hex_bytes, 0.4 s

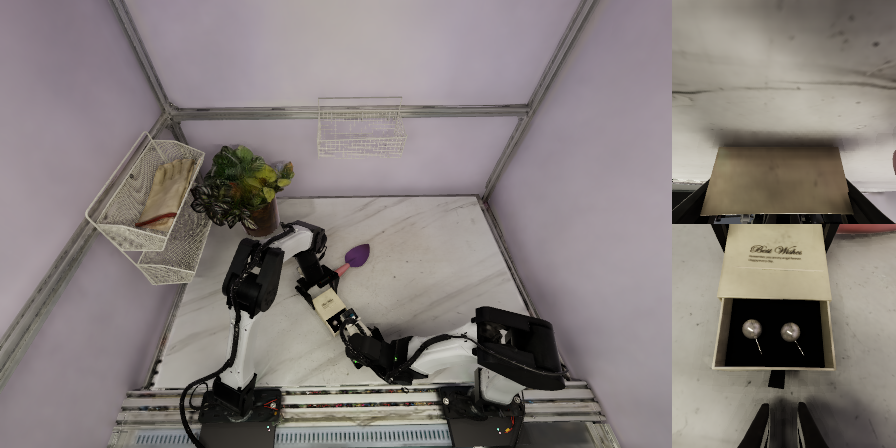R 48 868 285, -38 72 58, 81 -3 58, 18. L -41 858 401, 30 86 -42, 81 1 59, 78. Camera 888, 0 77 63, 100 0 0

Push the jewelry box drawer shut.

7FA7FC8057FD7F380ECEC80080080080080080035C
